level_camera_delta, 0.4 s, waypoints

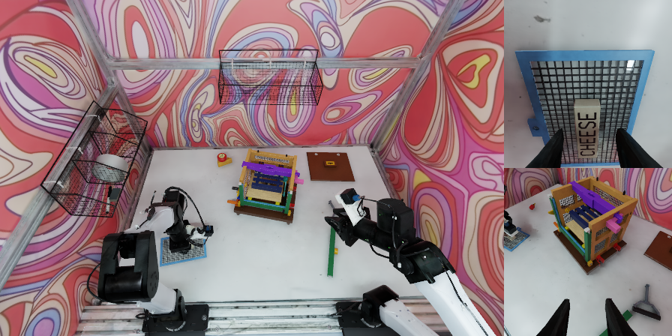R 234 646 342, -55 51 66, 77 1 64, 34. L -255 873 347, 0 100 -1, 20 -1 -98, 48. Camera 905, 0 77 63, 100 1 0

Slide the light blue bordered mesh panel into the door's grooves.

R500500500500500500499 L501514502501500500501
